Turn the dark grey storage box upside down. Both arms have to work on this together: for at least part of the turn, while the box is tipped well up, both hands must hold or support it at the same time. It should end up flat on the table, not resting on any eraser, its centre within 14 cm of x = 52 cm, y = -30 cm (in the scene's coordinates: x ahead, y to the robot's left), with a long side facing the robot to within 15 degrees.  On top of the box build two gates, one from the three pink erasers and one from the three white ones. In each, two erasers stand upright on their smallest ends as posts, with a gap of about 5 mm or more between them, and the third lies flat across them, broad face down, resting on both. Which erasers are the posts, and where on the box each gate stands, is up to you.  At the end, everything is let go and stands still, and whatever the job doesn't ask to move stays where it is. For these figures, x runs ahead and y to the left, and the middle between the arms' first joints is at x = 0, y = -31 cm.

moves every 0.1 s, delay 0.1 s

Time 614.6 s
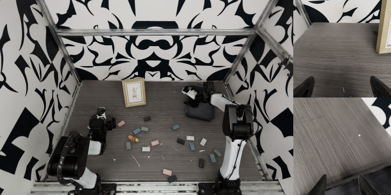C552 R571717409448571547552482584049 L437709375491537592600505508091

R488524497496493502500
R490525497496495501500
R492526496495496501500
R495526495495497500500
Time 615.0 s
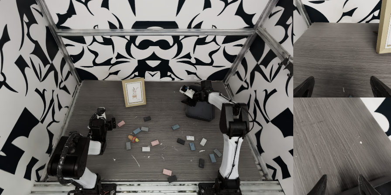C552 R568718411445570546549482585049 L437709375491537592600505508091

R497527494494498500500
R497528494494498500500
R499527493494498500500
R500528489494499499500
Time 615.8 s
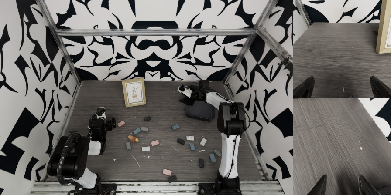C552 R564719414443568547548481586049 L437709375491537592600505508091

R503529484493499498500
R503529483493499498500
R504529483492499498500
R504529483492499498500
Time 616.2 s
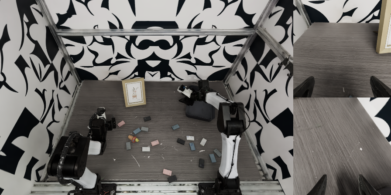C552 R564719414443568547548481586049 L437709375491537592600505508091

R505529483492499498500
R505529483492499498500
R505529483492499498500
R504528483492499498500
R504529483492499498500
R504528483492499498500
R504529483492499498460
R504528483492499498460
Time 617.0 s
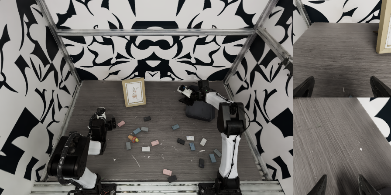C552 R564720414444568547548481586028 L437709375491537592600505508091

R504527483493499499472
R505523486494499499492
R506522487494499499500
R506522487493500498500
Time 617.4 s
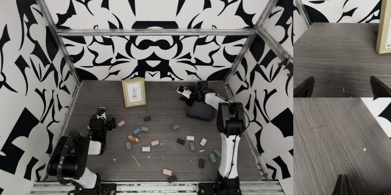C552 R563720413443568546547482586000 L437709375491537592600505508091

R506522487493500498500
R506508484493501499500
R505493481492502501500
R505493481492502501500
R498480484492505505500
R489466488492507509500
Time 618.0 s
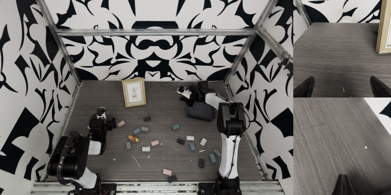C552 R564721412444570544549484586000 L437709375491537592600505508091

R483455491493509512500
R477442496496511515500
R471431501499512518500
R473431502501511517500
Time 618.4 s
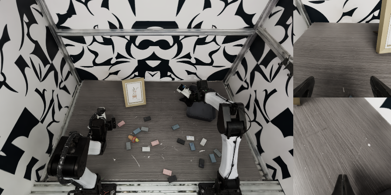C552 R559715409444570543559498580000 L437709375491537592600505508091

R474431503501512519500
R475432504501514520500
R479440503502511518500
R478438502502512519500
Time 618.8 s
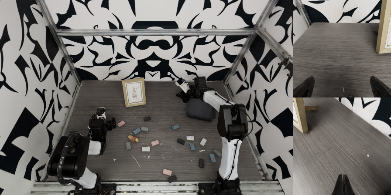C552 R552705410441565548570510571000 L437709375491537592600505508091

R477435502502514521500
R476432502502516523500 L505497498498502500495
R474428502502517524500 L509493496497504499495
R476427503503517525500 L516482494495508498500
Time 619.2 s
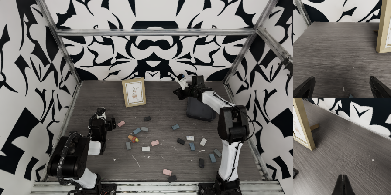C552 R546698410441560554577523560000 L437709374491538592600505508088

R478429502503517525500 L523473494494511498500
R482434501503517525500 L528467496492513497500
R484437500503517524500 L529467497489513498500
R488444500504513520500 L523482496488511499500
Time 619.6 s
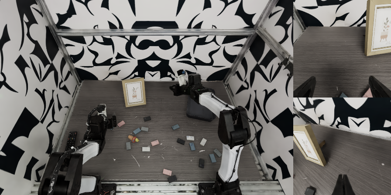C552 R537688410442551563581541541000 L444696374501539592600502498086

R490445500505513519500 L524486493487511499500
R490445499505513520500 L526487492486511499500
R492447498506511518500 L524484494488510499500
R491446497506511519500 L527474496490511499500
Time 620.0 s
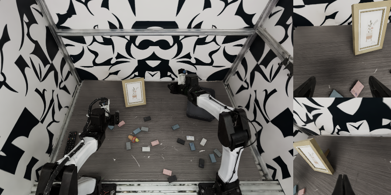C552 R533685410445547568580552529000 L450691373510548587599500489086

R491445497506512520500 L529474495490511499500
R493448496507511518500 L527479494490510499500
R492449495507512519500 L529479495490511499500
R493450495506513520500 L532482495489511499500
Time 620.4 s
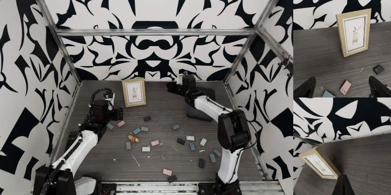C552 R529682410449543575576563515000 L458680373520554582598497479086

R495451495507511518500 L529486496490510499500
R495451495507512519500 L533487496489510499500
R497451494507513520500 L534489495488509499500
R497453494507511519500 L531490496490508499500
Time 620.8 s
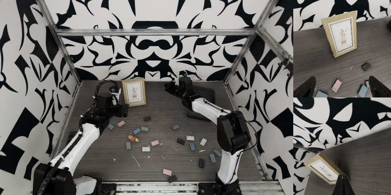C552 R527681409455540580569572502000 L469674374528560575595495469086

R496454492507512520500 L533490496490508499500
R497455492507513521500 L535491496489508499500
R498455493507511518500 L532493497490507499500
R497456492507512519500 L535493496490508499500
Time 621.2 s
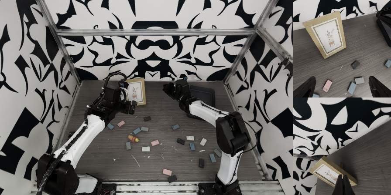C552 R524680407461538584559580491000 L480670374535565567591492460086

R498457492507514521500 L536494495489507499500
R499458492507512519500 L533495496491506499500
R499460492507511519500 L531495495491506499500
R501459493507511518500 L526497494491505499500
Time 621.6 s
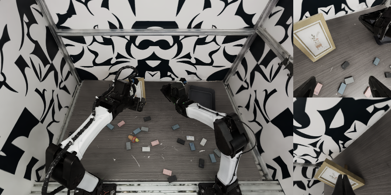C552 R521680406468536588548586482000 L490668373540570560588489454086

R502460492507510518500 L526496496492505499500
R501460492507508516500 L523497496493505499500
R498461492507507515500 L519498496493504499500
R496460493508506513500 L515497498494503499500
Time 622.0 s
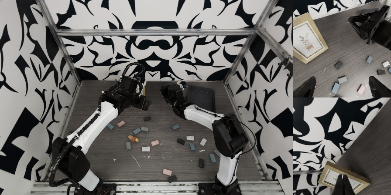C552 R521680405474535590538589476000 L497666373543573554586486451086

R495461493508504512500 L513496499495502499500
R495462494508503511500 L512496499496502500500
R495463495508503510500 L512497499496502500500
R495464495508503510500 L512497499496502500500
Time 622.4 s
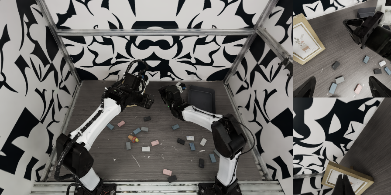C552 R519680404477534591533591474000 L500665374544574551585485449086

R494465494508502510500 L511497499496502499500
R495465496508501509500 L509498498497501499500
R497465498508501508500 L506500498
R499466498508500507500 L505500498
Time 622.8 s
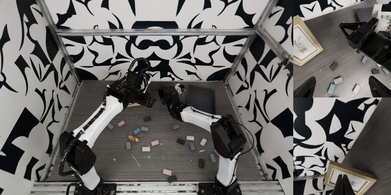C552 R518679403479534592529592473000 L502664374544574550584484449086

R499466499508500506500 L504500498
R498466498508499506500 L504500498
R498466498508499506500 L504500499
R498468498508499505500 L504500499
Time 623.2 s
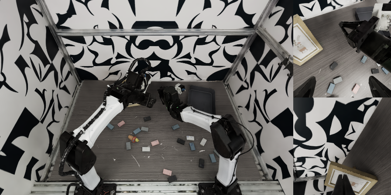C552 R518678403479532592528592474000 L502664374544575549584484449086

R499472498506499505500 L503500499
R499481499504499503500
R499493499
R498502500
